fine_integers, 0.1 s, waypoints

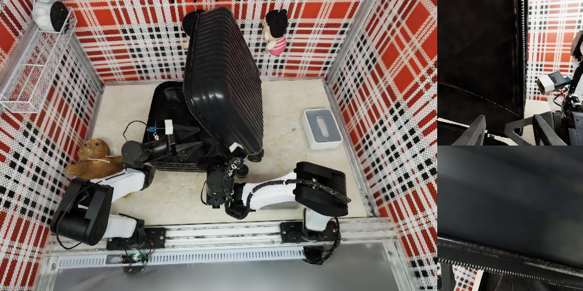R 245 15 233, 100 -3 -1, -3 -71 -70, 0. L 241 72 289, 18 -96 22, -98 -17 3, 49. Camera -166 17 930, 50 -1 -86, -4 -100 -1
24474,1456,23277,-17738,7547,-17797,0,24100,7184,28888,11679,-9481,14297,4865

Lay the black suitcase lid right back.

24458,1361,23328,-17702,7384,-17723,0,23288,3231,31924,10128,-9553,13733,4948
